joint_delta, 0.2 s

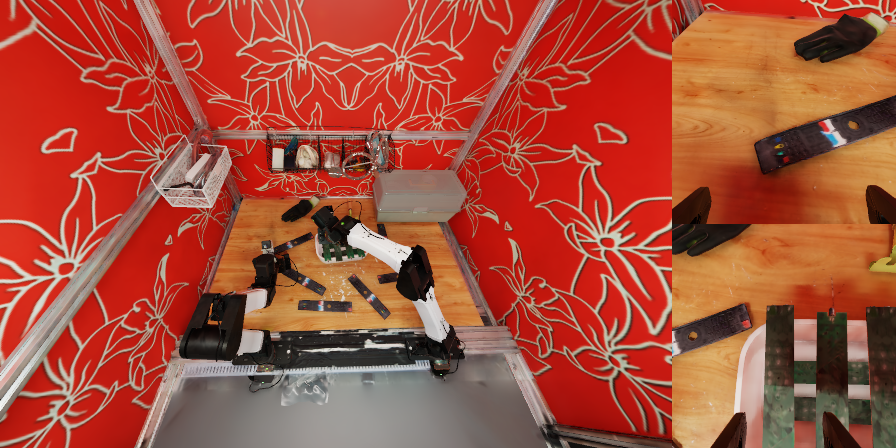R joints 49 129 119 -50 18 36, 406 77 138, 55 16 -82, 15 -98 -9, 45. L joints -3 80 16 37 -10 -6, 352 308 72, 88 11 -45, 13 -99 2, 93. Camera -106 68 851, 63 -3 -78, -3 -100 2

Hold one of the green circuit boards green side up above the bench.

R507538555436481519499
